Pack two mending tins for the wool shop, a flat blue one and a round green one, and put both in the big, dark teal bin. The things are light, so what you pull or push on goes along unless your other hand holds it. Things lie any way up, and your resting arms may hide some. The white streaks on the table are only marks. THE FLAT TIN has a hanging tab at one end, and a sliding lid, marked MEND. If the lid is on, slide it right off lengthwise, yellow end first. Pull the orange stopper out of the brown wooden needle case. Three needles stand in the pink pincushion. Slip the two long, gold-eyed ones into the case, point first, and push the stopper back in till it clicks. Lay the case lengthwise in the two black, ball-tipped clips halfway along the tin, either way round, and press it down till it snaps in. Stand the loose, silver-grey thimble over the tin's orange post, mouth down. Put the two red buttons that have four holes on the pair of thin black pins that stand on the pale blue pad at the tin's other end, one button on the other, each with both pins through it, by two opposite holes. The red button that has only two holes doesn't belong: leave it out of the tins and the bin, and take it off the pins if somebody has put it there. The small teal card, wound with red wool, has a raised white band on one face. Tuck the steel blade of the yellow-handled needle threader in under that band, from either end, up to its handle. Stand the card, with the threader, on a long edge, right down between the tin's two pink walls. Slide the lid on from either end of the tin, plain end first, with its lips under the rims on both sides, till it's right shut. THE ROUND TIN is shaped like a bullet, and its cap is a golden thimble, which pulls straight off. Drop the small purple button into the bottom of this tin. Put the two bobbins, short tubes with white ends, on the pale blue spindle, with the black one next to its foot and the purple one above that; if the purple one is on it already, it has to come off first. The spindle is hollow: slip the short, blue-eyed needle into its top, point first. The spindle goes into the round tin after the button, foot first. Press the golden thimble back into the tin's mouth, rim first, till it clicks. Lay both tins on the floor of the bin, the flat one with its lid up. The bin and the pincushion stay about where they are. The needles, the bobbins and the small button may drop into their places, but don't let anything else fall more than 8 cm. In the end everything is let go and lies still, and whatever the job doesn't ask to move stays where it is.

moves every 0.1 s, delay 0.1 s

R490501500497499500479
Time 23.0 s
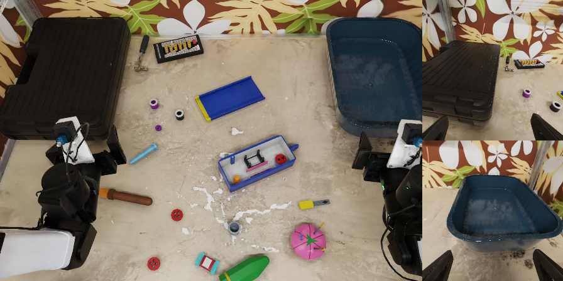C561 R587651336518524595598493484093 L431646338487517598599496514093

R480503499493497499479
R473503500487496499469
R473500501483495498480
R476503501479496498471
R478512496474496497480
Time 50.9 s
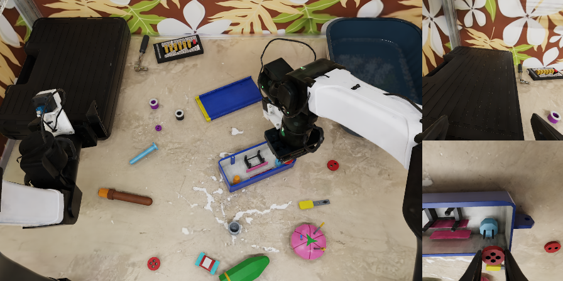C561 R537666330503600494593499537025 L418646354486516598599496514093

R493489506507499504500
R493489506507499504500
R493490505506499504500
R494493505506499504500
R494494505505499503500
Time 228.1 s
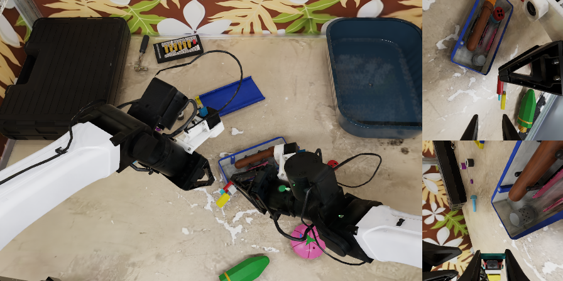C561 R506657314426552544543586472027 L493649310554584497565456437027

R500500502 L514498497499506493500
L515499498499506494500
L514497499500506494500
L513495500500505494500
L511492502502504493500
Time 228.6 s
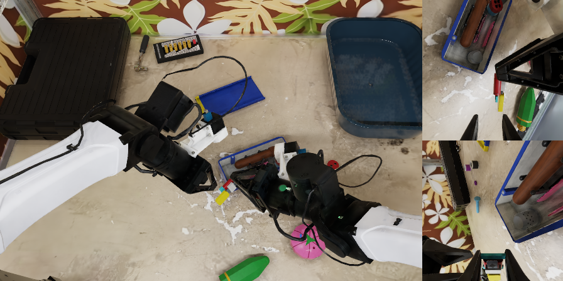C561 R506657314426549545542587474027 L494652309553584493564455438027

L511491502502504493500
L511491501502504493500
L510492501501504493500
L509493501501504494500
L507494501501503496500
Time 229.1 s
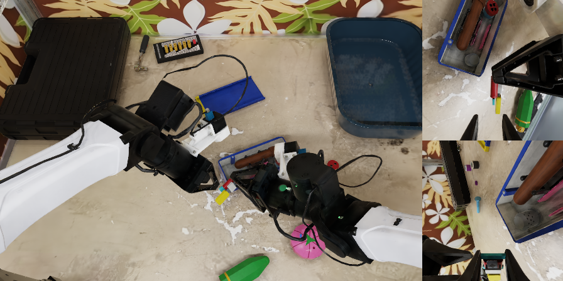C561 R506657314426549545542587474027 L496650309557582493560453436027

L504497501
hold
hold
hold
hold
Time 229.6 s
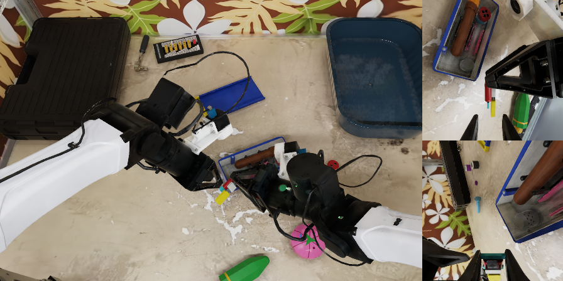C561 R506657314426549545542587474027 L497649310558581492558452435027

hold
L504506499501499499500
L508511499502499499500
L507512499
L505515498
L503515500499497501500
L503516499499497501500
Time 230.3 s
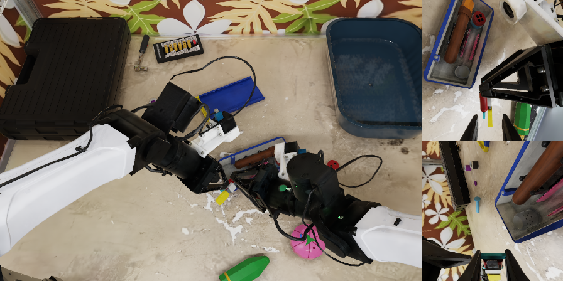C561 R506657314426550545542587473027 L501651310561579494555452432027

L500514498499497502500
L500513499499497502500
L500513499499496502500
L500515499498496502500
L499516498498496503500
